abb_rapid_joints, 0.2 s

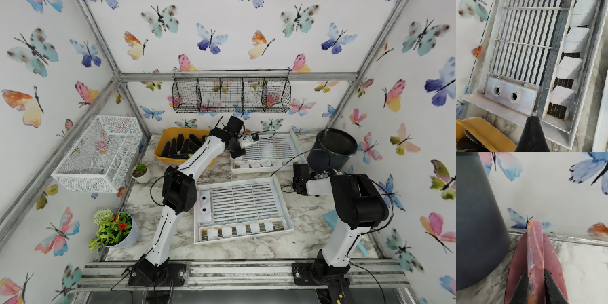R joints 3 110 46 9 71 56, 354 -444 65, 23 -93 -27, -97 -23 -4, 17. L joints -31 138 134 -52 7 41, 499 -26 142, 41 -40 -82, -90 -31 -30, 0. Camera -53 42 802, 63 0 -77, -1 -100 0
T_ROB_R: MoveAbsJ [3.2,110.3,46.2,9.0,71.2,56.1], vmax, fine, tool0;
T_ROB_R: g_MoveTo 16.6;
T_ROB_L: MoveAbsJ [-30.9,137.8,134.4,-52.3,7.5,41.3], vmax, fine, tool0;
T_ROB_L: g_MoveTo 0.0;

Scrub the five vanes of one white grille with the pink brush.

T_ROB_R: MoveAbsJ [3.0,111.4,46.9,5.8,72.6,57.9], vmax, fine, tool0;
T_ROB_R: g_MoveTo 0.0;
T_ROB_L: MoveAbsJ [-32.1,142.0,136.8,-58.8,6.5,48.2], vmax, fine, tool0;
